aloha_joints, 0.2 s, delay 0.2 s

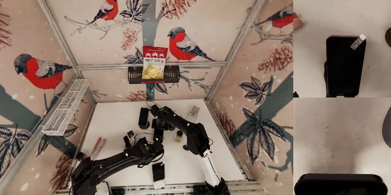R joints 35 133 117 -67 4 46, 398 -41 63, 12 0 -99, -20 -98 -3, 72. L joints -61 89 69 -73 -48 -95, 230 144 177, 63 40 -67, 53 -85 0, 92. Camera -59 63 893, 69 -1 -72, -3 -100 -1
[-1.069, 1.551, 1.196, -1.279, -0.830, -1.665, 0.98, 0.613, 2.325, 2.036, -1.162, 0.066, 0.804, 0.77]

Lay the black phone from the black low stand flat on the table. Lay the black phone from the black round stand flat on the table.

[-1.070, 1.551, 1.197, -1.279, -0.831, -1.665, 1.00, 0.622, 2.392, 1.999, -1.119, 0.043, 0.795, 0.63]
